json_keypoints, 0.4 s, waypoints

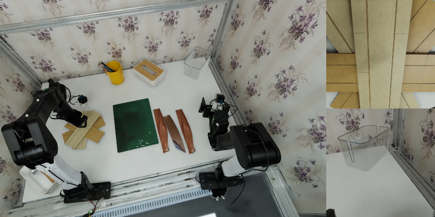R 361 -320 132, 97 -16 -15, -17 -98 -4, 89. L 328 375 84, 1 -1 -100, -49 -87 1, 89. Camera -96 -36 877, 50 -3 -86, -9 -100 -1
{"right": {"points": [244.3, -300.7, 150.6, 370.6, -266.8, 134.4, 351.9, -374.2, 130.5]}, "left": {"points": [327.0, 376.5, 204.3, 301.1, 327.8, 84.6, 354.6, 422.8, 84.0]}}

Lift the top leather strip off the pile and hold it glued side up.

{"left": {"points": [324.0, 373.0, 200.3, 295.6, 326.2, 80.4, 350.4, 420.5, 80.2]}}
